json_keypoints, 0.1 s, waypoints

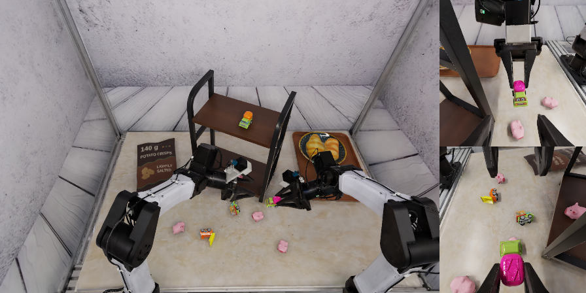R 295 -119 137, 1 84 -55, 100 -6 -7, 24. L 309 -16 191, -5 -94 -32, -100 4 4, 46. Camera -147 86 893, 67 0 -74, -1 -100 0
{"right": {"points": [293.7, -219.6, 202.7, 273.0, -117.8, 138.8, 316.4, -120.4, 135.6]}, "left": {"points": [315.0, 97.9, 229.6, 276.6, -14.3, 192.0, 342.2, -16.7, 189.5]}}

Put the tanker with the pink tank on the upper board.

{"right": {"points": [304.8, -200.8, 234.6, 289.7, -95.3, 176.9, 323.0, -96.7, 175.4]}, "left": {"points": [314.2, 97.8, 228.4, 274.9, -14.2, 190.9, 341.1, -16.9, 188.4]}}
